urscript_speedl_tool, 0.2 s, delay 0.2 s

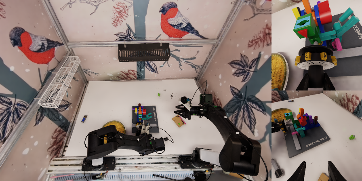R 268 702 407, -77 52 37, 44 1 90, 35. L 22 798 308, -14 57 81, 95 30 -4, 24. Camera 883, -1 77 64, 100 1 0

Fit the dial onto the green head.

speedl(in_tool([0.000, 0.000, 0.000, 0.00, 0.00, 0.00]), a=5) # right
rq_move(153) # right
speedl(in_tool([0.004, -0.003, 0.017, 0.00, 0.00, 0.00]), a=5) # left
rq_move(198) # left
